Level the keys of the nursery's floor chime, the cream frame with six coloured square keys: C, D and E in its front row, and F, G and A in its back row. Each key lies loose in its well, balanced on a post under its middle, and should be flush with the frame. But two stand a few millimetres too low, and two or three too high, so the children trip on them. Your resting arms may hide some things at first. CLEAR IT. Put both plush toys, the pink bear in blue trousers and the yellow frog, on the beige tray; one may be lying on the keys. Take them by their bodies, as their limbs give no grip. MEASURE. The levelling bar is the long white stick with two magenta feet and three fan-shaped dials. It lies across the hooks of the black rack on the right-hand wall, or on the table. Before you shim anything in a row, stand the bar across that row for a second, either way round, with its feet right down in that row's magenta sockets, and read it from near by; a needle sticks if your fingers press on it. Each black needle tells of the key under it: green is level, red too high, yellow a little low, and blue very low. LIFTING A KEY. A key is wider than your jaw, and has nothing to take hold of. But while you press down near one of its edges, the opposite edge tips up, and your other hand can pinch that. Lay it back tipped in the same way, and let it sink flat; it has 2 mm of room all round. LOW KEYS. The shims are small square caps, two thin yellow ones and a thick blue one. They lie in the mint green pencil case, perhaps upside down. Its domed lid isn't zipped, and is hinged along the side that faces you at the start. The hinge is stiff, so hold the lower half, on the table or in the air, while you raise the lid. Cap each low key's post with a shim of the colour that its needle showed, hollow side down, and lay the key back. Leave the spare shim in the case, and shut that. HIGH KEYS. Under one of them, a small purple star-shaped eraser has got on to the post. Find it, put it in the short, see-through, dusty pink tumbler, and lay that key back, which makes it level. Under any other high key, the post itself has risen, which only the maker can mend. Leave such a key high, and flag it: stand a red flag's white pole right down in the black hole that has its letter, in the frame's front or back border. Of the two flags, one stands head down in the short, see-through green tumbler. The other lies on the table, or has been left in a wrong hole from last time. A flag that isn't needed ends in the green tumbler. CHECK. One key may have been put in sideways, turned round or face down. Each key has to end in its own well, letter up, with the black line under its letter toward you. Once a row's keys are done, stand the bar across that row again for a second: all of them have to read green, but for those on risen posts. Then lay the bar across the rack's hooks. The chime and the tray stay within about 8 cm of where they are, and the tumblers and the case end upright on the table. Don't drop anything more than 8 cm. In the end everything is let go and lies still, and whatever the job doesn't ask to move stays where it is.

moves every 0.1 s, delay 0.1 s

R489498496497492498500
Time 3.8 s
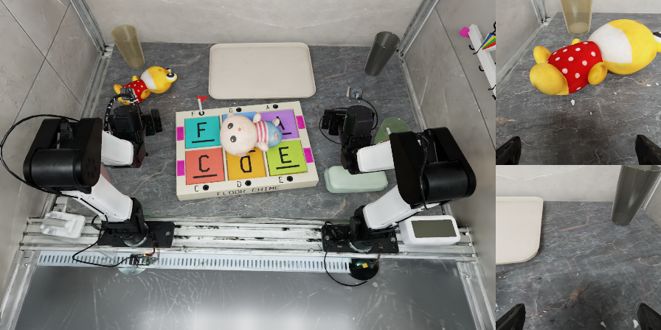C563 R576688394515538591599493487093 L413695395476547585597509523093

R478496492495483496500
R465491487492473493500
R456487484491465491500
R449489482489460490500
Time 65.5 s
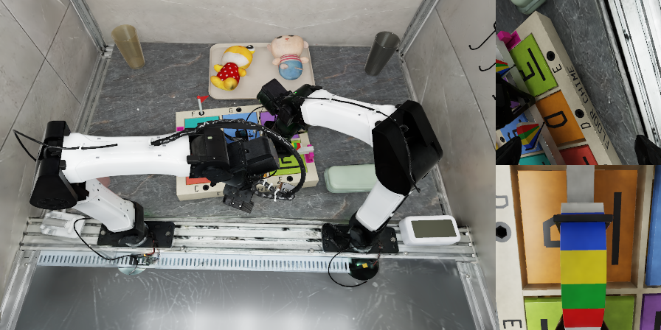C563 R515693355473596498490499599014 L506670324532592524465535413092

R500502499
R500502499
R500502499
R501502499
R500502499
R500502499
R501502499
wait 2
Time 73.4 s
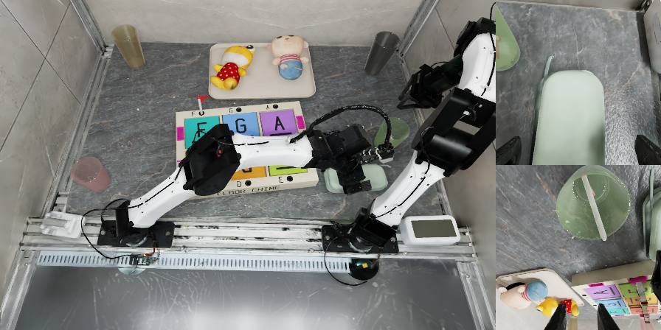C563 R609665381467593519458504409026 L583693341570571506509500400092

R519506505494525503500 L503501502
R511503503496515501500 L502500499
R506501500498508500500
R505501499498504499500
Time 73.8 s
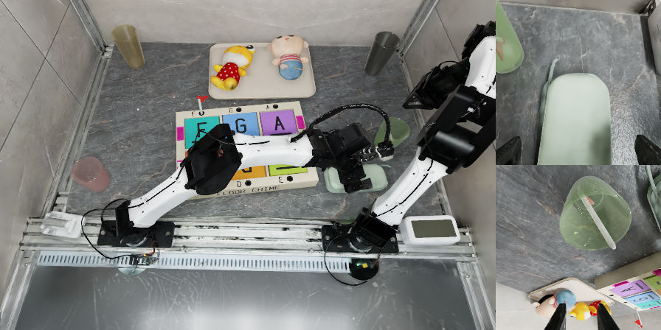C563 R612667383468592521442498419026 L584693342570571507509500400092

R504501499498503499500
R504501498
R504502498
R504502498
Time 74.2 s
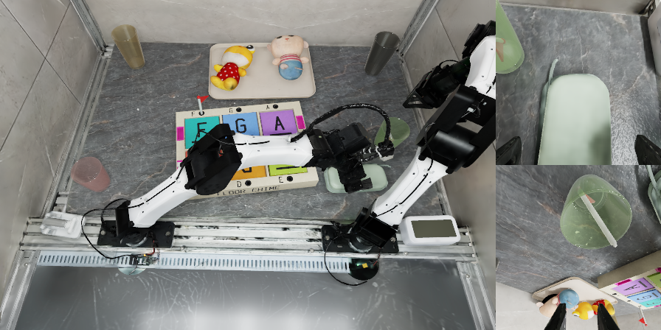C563 R612666383468592522440498420026 L584693342570571507509500400092

R503502498
R502501498
R501500498
hold
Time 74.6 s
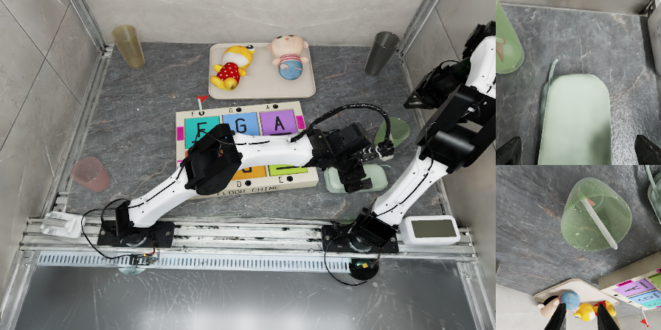C563 R613667383469593521439497421026 L584693342570571507509500400092

hold
hold
hold
L496508499
L493514498500501500500
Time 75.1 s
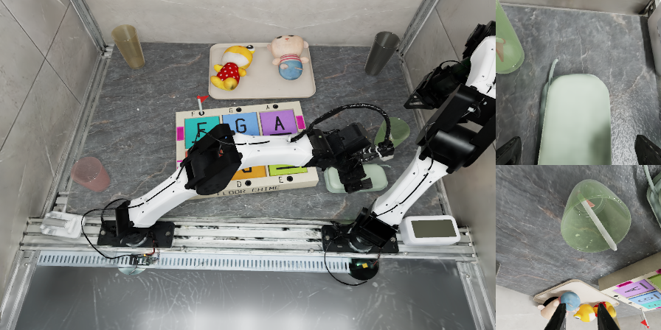C563 R613667383469593521439497421026 L584693342570571507509500400092

L492516498
L493515497
L498506498
L500504499501501497500
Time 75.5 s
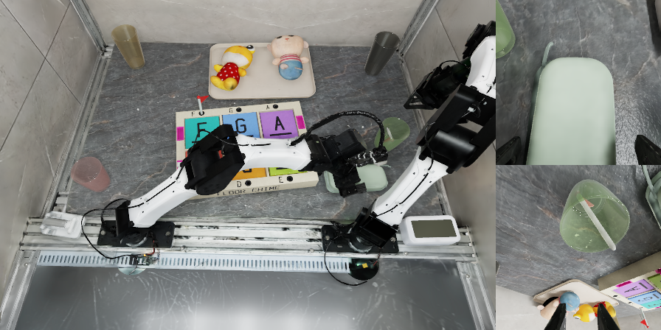C563 R613667382469593520439497421026 L582700342569572506509500400092

L499504499
L499505498
L499507498
L497511498
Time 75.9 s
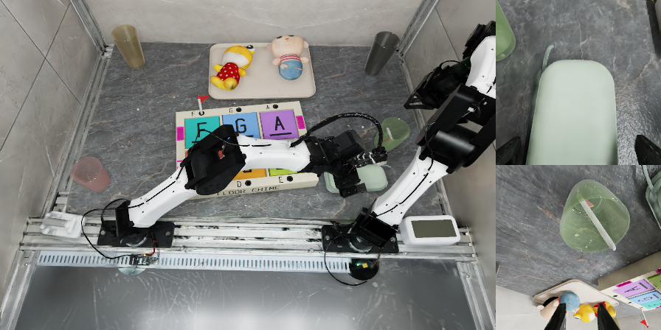C563 R613667382469593520439497421026 L583700342571570507509500400092

L496515498
L496515498
L497512498
L497512498
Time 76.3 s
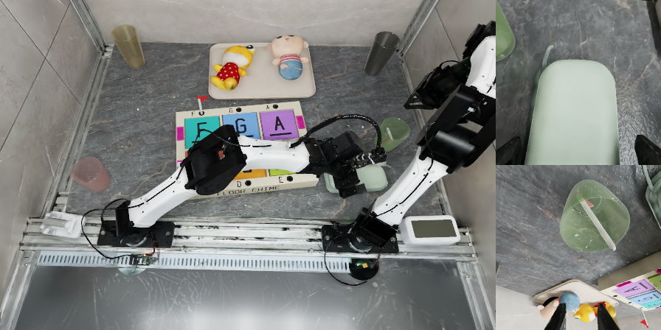C563 R613667382469593520439497421026 L583701342571570507509501400092

L496512498
L496512498
L495511497
L496510498
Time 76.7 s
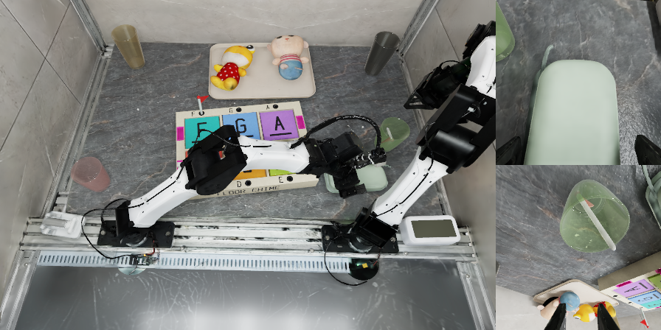C563 R613667382469593520439497421026 L583702342571570507509500400092

L497507499
hold
hold
hold
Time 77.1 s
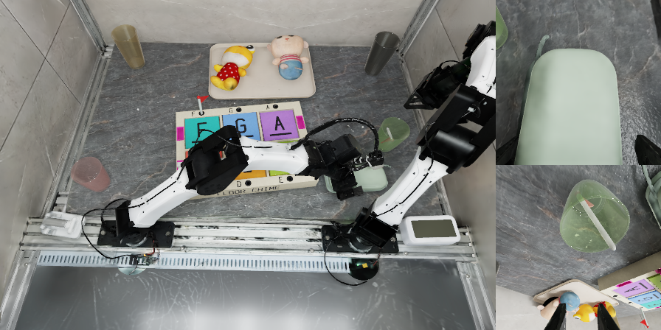C563 R613667382469593520439497421026 L582704341570571506508500400092

hold
L500499500500500500460
L500499500500500500460
L500499499500500500460
